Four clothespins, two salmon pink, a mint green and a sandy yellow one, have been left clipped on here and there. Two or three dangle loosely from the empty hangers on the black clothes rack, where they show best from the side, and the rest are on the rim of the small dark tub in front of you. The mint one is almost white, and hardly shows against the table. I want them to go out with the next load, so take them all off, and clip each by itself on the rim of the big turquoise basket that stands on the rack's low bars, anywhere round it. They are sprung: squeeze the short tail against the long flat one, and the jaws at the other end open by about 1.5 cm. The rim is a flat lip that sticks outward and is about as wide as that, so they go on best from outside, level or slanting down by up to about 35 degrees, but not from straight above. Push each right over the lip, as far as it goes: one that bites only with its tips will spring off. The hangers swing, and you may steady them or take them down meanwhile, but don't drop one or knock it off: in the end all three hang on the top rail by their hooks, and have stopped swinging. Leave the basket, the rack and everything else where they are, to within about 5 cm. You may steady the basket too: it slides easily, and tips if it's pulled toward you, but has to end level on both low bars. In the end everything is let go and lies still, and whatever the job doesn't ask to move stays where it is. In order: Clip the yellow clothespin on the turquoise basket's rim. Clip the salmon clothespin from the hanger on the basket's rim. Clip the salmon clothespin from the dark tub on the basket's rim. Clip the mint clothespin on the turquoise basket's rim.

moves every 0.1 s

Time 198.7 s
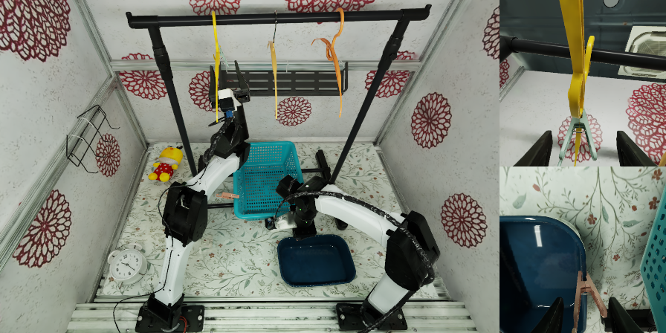C550 R540696342501600503492497600044 L481579403481412544598482507059

R498503502 L497499512
R498501502 L498502511
R498499502 L498504510
R499498501 L498505510
L498505509
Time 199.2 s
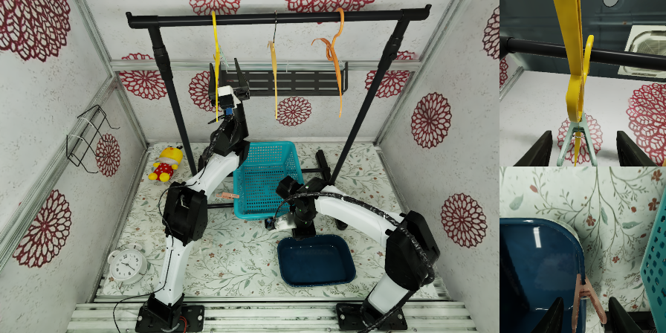C550 R540697342501600503492497600044 L481578404481412544598483507059

L498505509
L498504508
L499502505
hold
L500498499
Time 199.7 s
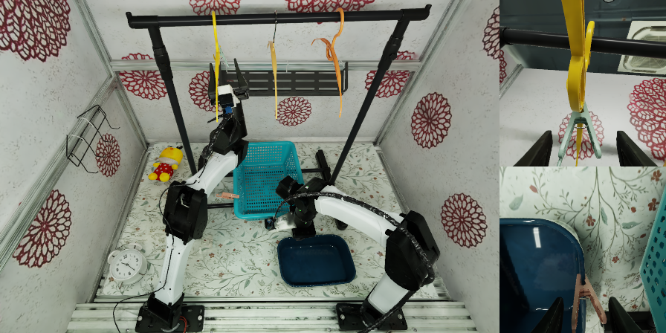C550 R540697342501600503492497600044 L481579406482413546598484508059

L500498498
hold
hold
hold
R500499500500500500464 L500500499501500500460
R500499500500500500464 L500500499501500500460
